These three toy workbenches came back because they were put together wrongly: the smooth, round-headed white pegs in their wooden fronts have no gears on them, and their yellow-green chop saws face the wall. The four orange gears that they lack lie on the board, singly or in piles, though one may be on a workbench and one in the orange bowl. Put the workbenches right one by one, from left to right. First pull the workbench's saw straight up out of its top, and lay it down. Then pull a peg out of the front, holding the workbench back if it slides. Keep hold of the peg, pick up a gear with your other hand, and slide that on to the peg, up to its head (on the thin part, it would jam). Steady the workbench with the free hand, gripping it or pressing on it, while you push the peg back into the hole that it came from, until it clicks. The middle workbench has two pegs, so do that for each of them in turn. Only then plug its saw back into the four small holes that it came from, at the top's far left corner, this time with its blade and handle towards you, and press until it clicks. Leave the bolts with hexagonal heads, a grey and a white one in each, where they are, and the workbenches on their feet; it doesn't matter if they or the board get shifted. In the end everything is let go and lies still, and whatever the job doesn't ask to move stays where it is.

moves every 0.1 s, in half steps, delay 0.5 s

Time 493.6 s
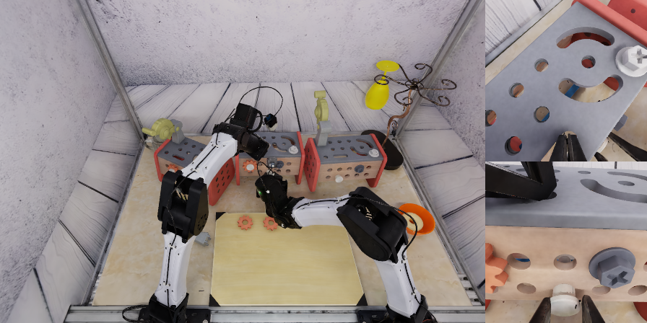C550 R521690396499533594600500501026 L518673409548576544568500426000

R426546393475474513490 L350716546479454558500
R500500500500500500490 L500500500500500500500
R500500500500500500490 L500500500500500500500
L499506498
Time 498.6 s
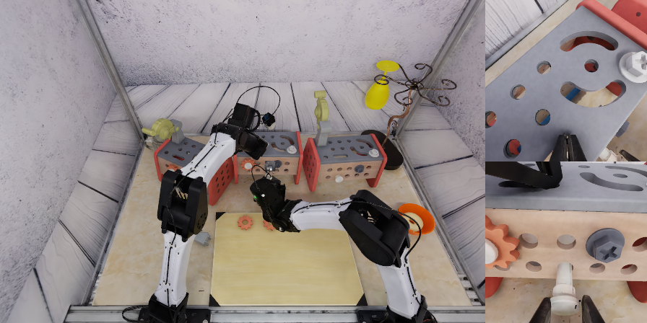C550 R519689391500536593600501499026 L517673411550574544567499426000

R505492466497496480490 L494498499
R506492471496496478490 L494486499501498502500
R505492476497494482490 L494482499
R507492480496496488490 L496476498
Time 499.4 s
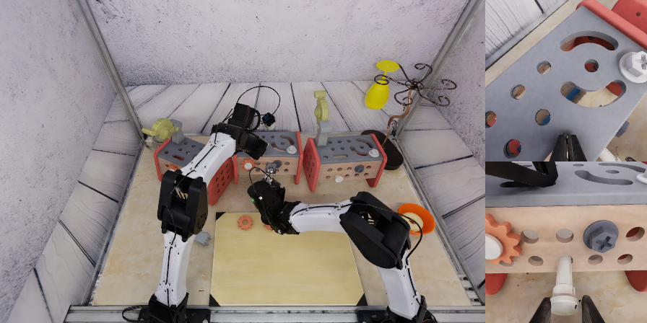C550 R519689388502536593600504496026 L517673411550574544567499426000

R512486499 L501478502
R519468516509508506490 L503480500
R513458520512510509490 L501482502
R512464519510510510490 L500488500
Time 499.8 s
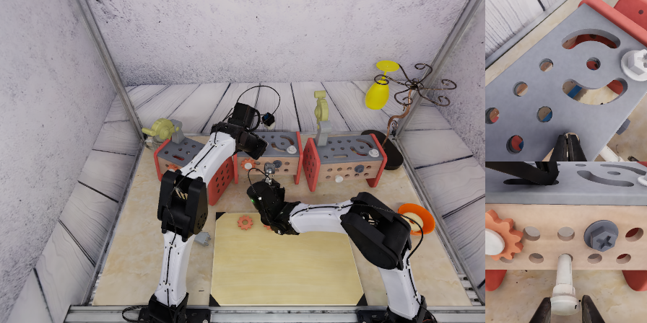C550 R518690386500538592600500500026 L517672411548575544568499427000

R510476517508508507490 L499494498
R507486512506506505490 L500496497
R500488507505504504490 L500494500
R498492504505504504490 L500494500
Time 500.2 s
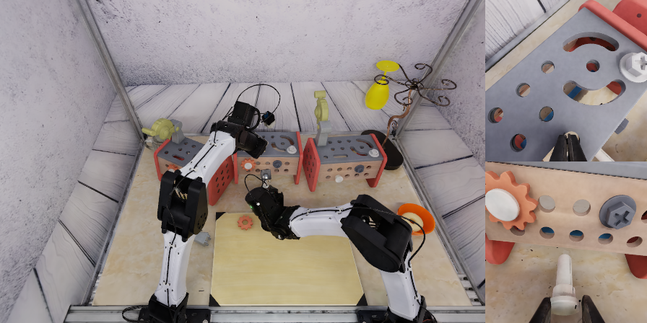C550 R517691383498541591600496504026 L517670411549575545568500427000

R497496502 L500494500
R496498501 L500494500
R494500499 L500494500
R496504498 L500494500
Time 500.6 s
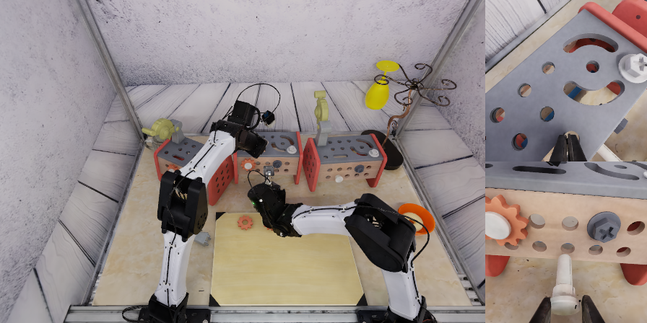C550 R519689385500539592600498501026 L517671411548575545568500427000

R497506500 L500494500
R499508498 L500494500
R499508498 L500494500
R499508498 L500496500
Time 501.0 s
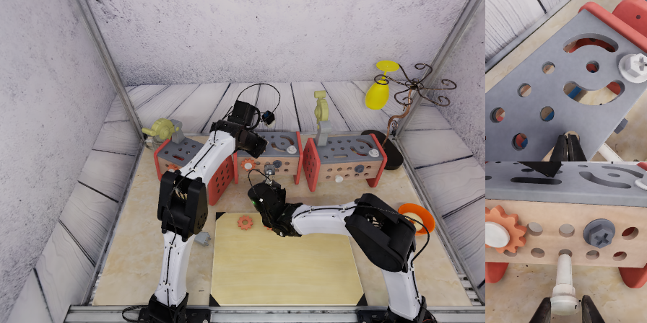C550 R519687385501537593600499499026 L516671411548575545568500427000

R500508500 L500496500
R500506500 L500496500
R501506494 L500490500
R499506488 L499484498
R501502474496494501490 L498464497
R502498459495490504490 L494448492
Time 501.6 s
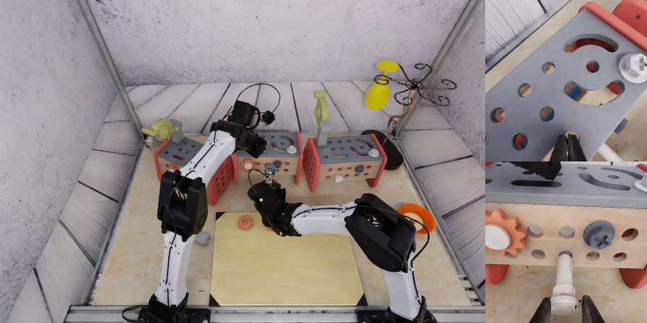C550 R519687385501536593600500499026 L517670411548575545568500427000

R513490450495470514490 L491438482497498500500
R519474451495452524490 L488442467493496500500
R529446461507432532490 L488476434484492505500
R531422475520418537490 L485496406479484508500
R539404461537408533490 L478522377476478511540
R533390441552402526490 L478542359476474511540
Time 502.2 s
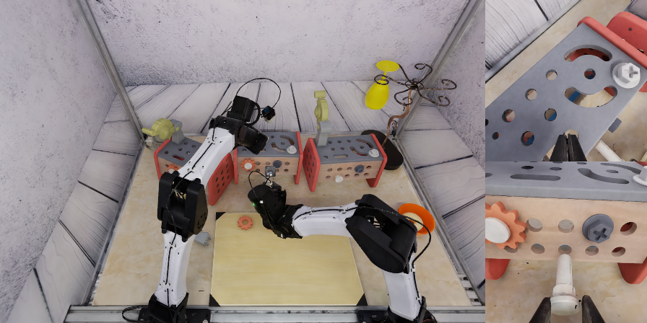C550 R520689381498538592600500502026 L517662411549573547568501427000

R525382407568400517490 L467562358478470511540
R520376383578402512490 L459570371483468510527
R509394381575416504490 L449574381488466511520
R501412387567430500490 L445574386493466510507
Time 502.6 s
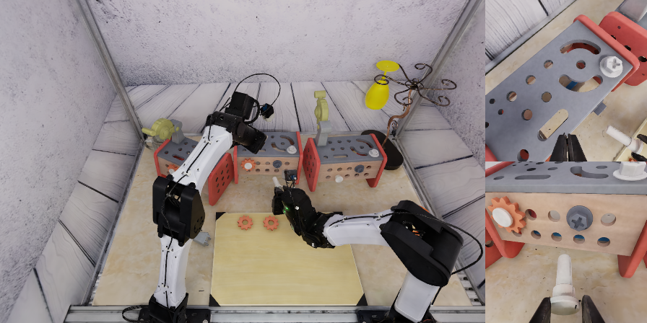C550 R530685377472537589596514524026 L514660403545577544571498430007

R490438416550448497490 L443576393494468509500
R488464437535464497490 L441576400497470510500
R489482458520476497490 L450574430500474507500
R493494468512484496490 L460574453500478507500
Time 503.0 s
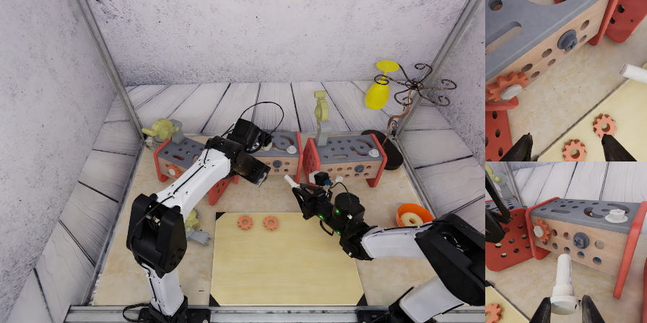C550 R542674369439513578579513559026 L510670377534587536579495438063

R498500474508488497490 L480566487502484503500
R501504477506492495490 L495562506504488502500
R500502483505494496490 L502548516504492499500
R499498488 L504546515
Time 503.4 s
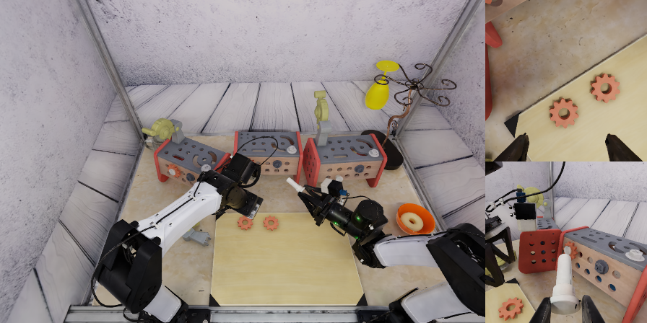C550 R542664360424496565565500576026 L500683357524591535586497449066

R499498496 L500538507
L497532502
R500504500 L494526499
R501504502 L492526496496498505500
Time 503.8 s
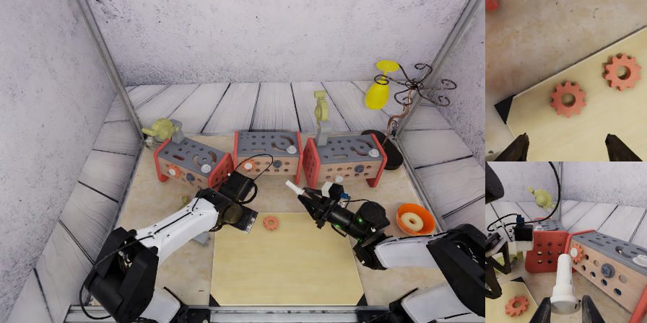C550 R541664357421495561561497579026 L497691353520591537589499455066

R501504502 L490528493496498505500
L490530493495498506500
L491526492495498506500
L495514496
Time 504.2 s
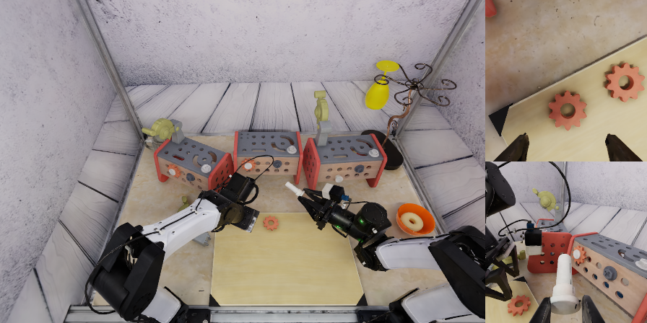C550 R541664356420494559560495580026 L498693355521590539589498455066

L499504498
hold
hold
hold
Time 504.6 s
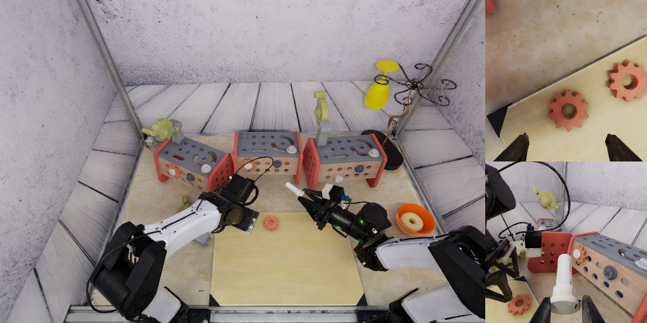C550 R541664356420494559560495580026 L498696355519591538590499456066

hold
hold
L500502500
L501504502
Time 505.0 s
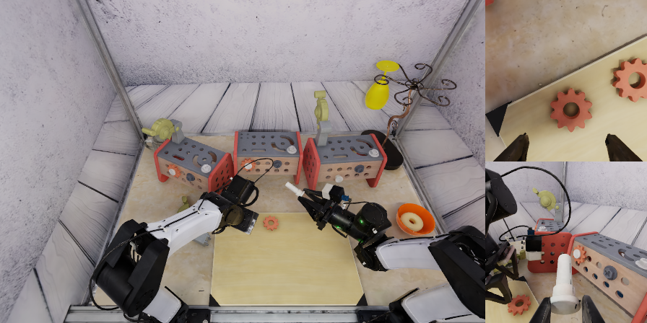C550 R541664356420494559560495580026 L497697354518591538590500456066

L504516502
L506526505
L510538507
L511540512
L512534513
L512526516
L511520514505500496500
L511516514
L507514512
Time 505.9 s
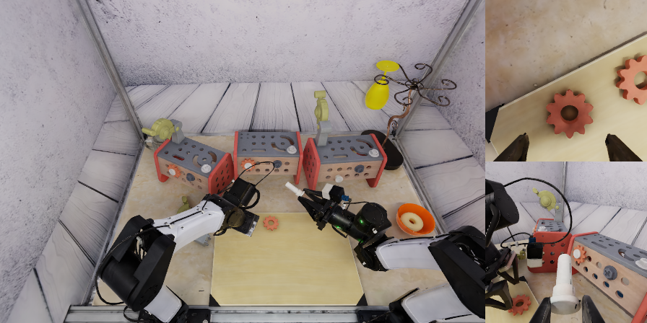C550 R541664356420494559560495580026 L498702354518592536590500456066

L506512511
L504508509
L502506506
L501504504
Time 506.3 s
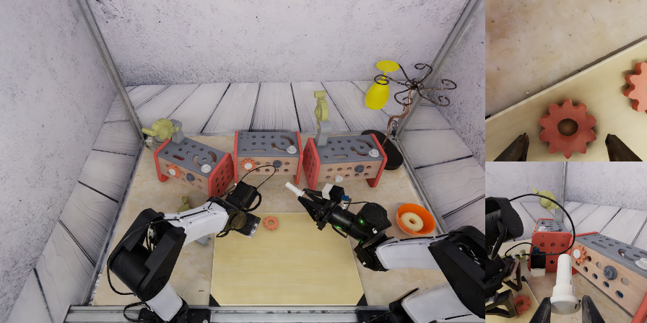C550 R541664356420494559560495580026 L499707356518591537590500456066

L500504503
hold
hold
hold
